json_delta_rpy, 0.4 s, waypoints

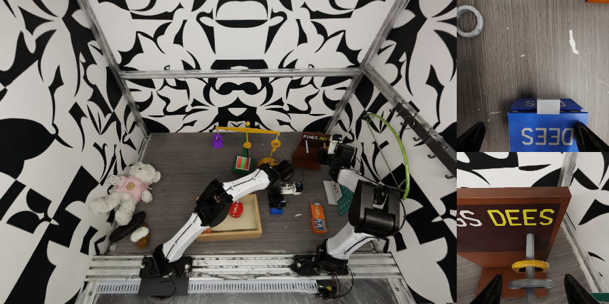R 470 -429 151, 85 -17 -50, -19 -98 0, 60. L 271 -178 58, -1 -37 -93, -100 4 0, 88. Camera -123 63 903, 62 -1 -78, -1 -100 0

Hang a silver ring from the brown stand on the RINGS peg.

{"right": {"position": {"x": 0.0, "y": -0.3, "z": 0.0}, "rotation": {"roll": -0.1, "pitch": 0.0, "yaw": -0.1}, "grip": 0.67}, "left": {"position": {"x": -0.2, "y": 1.3, "z": -4.6}, "rotation": {"roll": 0.6, "pitch": 0.4, "yaw": 0.0}, "grip": 1.00}}
